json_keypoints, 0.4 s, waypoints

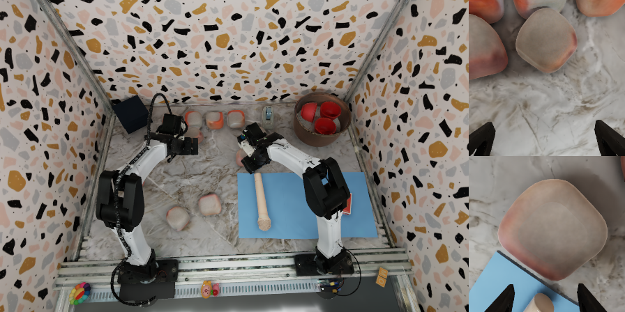R 385 -83 50, 20 13 -97, 56 -83 0, 60. L 450 192 91, 44 -16 -88, -8 -99 14, 93. Camera -89 21 978, 49 -3 -87, -4 -100 1
{"right": {"points": [361.1, -98.9, 166.2, 362.1, -50.0, 49.5, 407.4, -116.2, 49.7]}, "left": {"points": [397.0, 211.0, 197.1, 445.6, 136.0, 99.1, 454.6, 247.9, 83.4]}}

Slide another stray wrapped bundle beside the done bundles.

{"right": {"points": [398.3, -62.7, 145.5, 409.3, -8.7, 31.6, 451.6, -76.6, 31.6]}, "left": {"points": [363.0, 227.6, 237.8, 413.9, 122.7, 174.3, 450.1, 224.2, 137.6]}}
